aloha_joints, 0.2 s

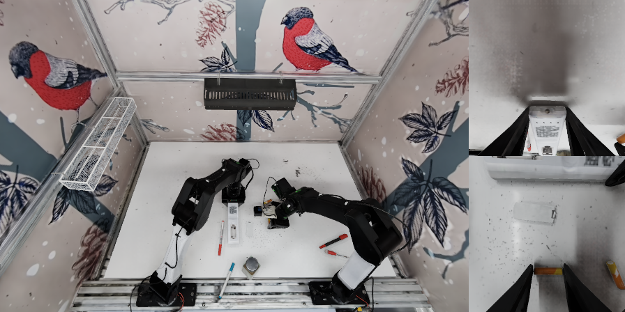R joints 31 100 57 -35 -18 -58, 256 -86 21, -2 37 -93, 100 2 -1, 42. L joints -32 130 104 -67 4 -33, 344 72 15, -11 1 -99, 1 -100 -1, 49. Camera -99 85 884, 64 -2 -76, -1 -100 2
[-0.557, 2.274, 1.807, -1.178, 0.065, -0.577, 0.54, 0.541, 1.752, 0.999, -0.612, -0.322, -1.006, 0.46]

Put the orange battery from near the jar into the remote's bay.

[-0.559, 2.276, 1.795, -1.139, 0.074, -0.568, 0.06, 0.540, 1.734, 1.019, -0.650, -0.322, -1.009, 0.39]
